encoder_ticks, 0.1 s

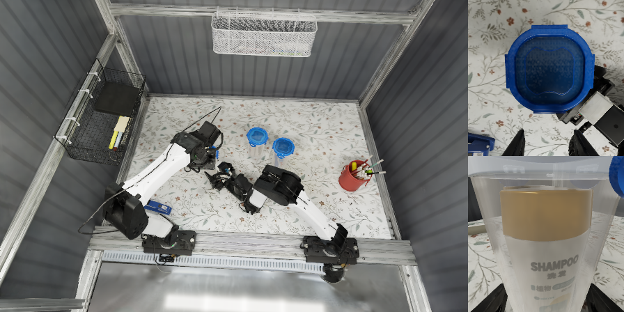R joints 60 145 60 83 12 0, 304 163 40, 66 75 -3, 75 -66 0, 70. L joints -31 79 68 -64 -9 -29, 256 181 174, 30 0 -95, -2 -100 0, 46. Camera -190 39 1001, 50 3 -86, 5 -100 -1
2734,3697,2735,2995,2180,2042,70,1694,2944,2823,1317,1945,1714,46

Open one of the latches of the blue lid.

2734,3697,2735,2995,2180,2043,29,1704,2953,2793,1358,1949,1728,45
